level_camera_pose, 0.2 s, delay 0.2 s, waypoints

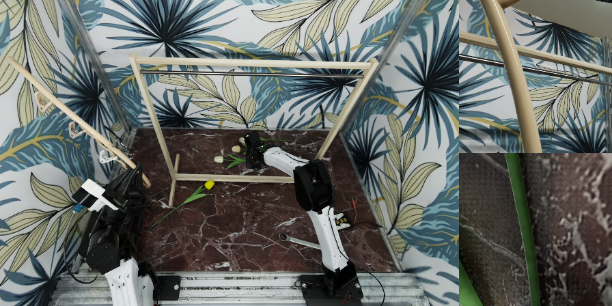R 122 861 640, -7 85 52, 1 52 -86, 27. L -211 445 300, 43 -58 69, 83 -4 -55, 7. Camera 881, 2 79 62, 100 -2 0
R530715410493585552501552414027 L447611325543442569583496445007

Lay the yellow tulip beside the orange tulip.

R524703405479573565534568435029 L447611325543442569583496444000
